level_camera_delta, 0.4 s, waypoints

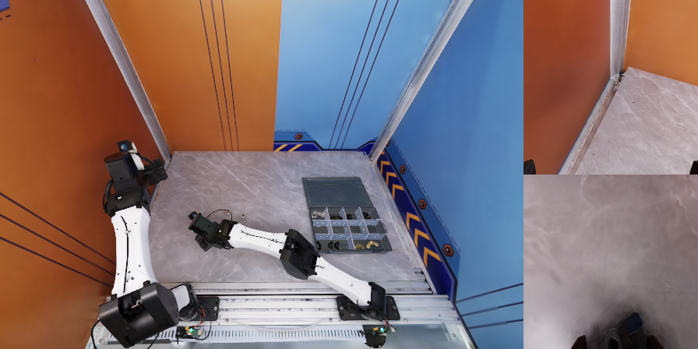R -238 857 385, -46 80 37, 66 3 75, 40. L -401 536 481, -35 43 84, 92 1 38, 95. Camera 875, 0 76 65, 100 0 0

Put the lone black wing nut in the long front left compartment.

R501503497499499499501 L500500500500500500500
